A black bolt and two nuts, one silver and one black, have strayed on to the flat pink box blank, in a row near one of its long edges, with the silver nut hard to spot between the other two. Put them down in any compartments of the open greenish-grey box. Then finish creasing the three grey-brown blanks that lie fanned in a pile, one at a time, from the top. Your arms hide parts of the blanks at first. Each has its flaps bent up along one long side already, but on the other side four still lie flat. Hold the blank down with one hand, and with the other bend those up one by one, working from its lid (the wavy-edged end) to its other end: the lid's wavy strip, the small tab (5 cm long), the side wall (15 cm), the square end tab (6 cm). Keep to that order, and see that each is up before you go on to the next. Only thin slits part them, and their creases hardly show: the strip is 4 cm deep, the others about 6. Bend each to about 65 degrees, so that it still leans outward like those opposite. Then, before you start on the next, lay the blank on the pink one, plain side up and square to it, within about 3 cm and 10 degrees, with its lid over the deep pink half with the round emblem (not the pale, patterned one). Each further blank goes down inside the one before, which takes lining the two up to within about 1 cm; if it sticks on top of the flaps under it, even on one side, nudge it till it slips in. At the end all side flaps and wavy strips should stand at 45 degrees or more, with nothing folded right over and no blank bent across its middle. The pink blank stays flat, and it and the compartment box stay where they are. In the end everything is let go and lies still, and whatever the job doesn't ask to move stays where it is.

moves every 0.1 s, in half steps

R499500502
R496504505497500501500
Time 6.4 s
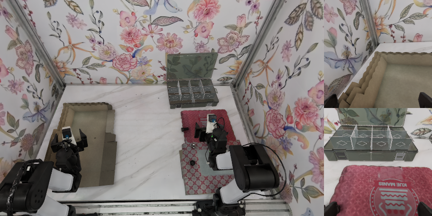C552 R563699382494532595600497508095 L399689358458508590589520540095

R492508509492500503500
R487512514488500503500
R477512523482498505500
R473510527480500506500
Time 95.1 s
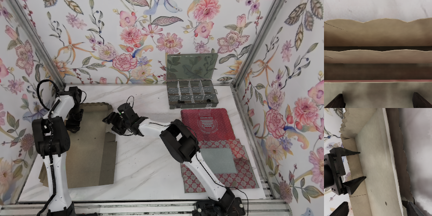C552 R434709382417551524548586484070 L388721385471596498489499599081

R502506505 L504516495
R505510504 L504516495
R506512502 L504516495
R506512502 L504516495
R506512502 L504516495
R506510502 L504516495
R504510502 L504516495
R504510502 L504516495
R503510499 L504516495
R496512498497500497500 L504516495
R490512498494502498500 L504516495
R488512503 L504516495
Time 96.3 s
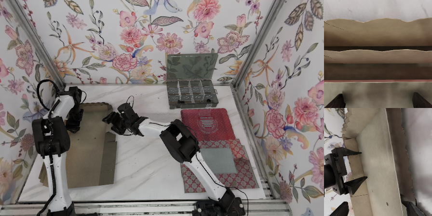C552 R434708382417550524548586484070 L388721385471596498489499599081

R483512508497500497500 L504516495
R480514511 L504516495
R481518509498500499500 L504516495
R487524505498500499500 L504516495
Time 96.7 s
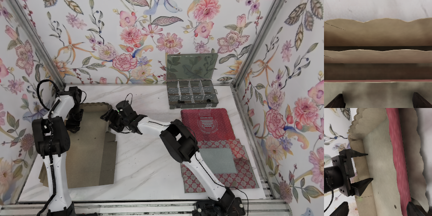C552 R432705384416548525546587486070 L388721385471596498489499599081

R490528502 L504516495
R491526500 L504516495
R491526500 L504516495
R491524500 L504516495
R491524500 L504516495
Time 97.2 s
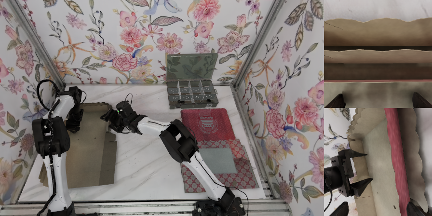C552 R432706384416549525546587486070 L388721385471596498489499599081

R491524500 L504516495
R494522499 L504516495
R496516498 L504516495
R497506501 L504516495
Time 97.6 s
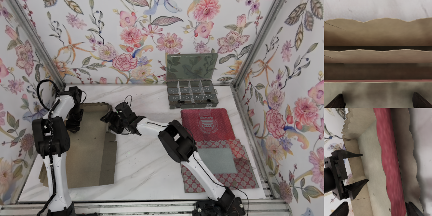C552 R431709384417550524547587485070 L388721385471596497489499599081

L504516495
R501496503 L504516495
L504516495
L504516495
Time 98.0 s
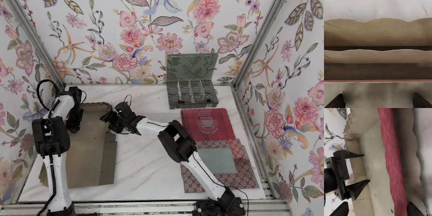C552 R430708384416549524547587485070 L388721385471596497489499599081

L504516495
L504516495
L504516495
L504516495
L504516495
R501502498 L504516495
R499502497497502497500 L504516495
R496500498499502497500 L504516495
R496496500500500500500 L504516495
R493490501 L504516495
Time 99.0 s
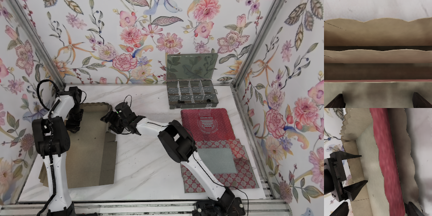C552 R431709384417551524548586483070 L388721385471596497489499599081

R491488500 L504516495
R491488500 L504516495
R491490500 L504516495
R492490499 L504516495
R492490499 L504516495
R494492499 L504516495
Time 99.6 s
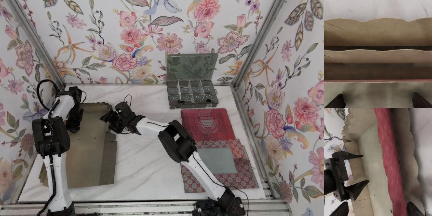C552 R430708385417550525548587484070 L388721385471596497489499599081

R494496498 L504516495
L504516495
R499502497 L504516495
L504516495
L504516495
L504516495
R505488498504496502500 L504516495
R513472499505494504500 L504516495
R529462499508492508500 L504516495
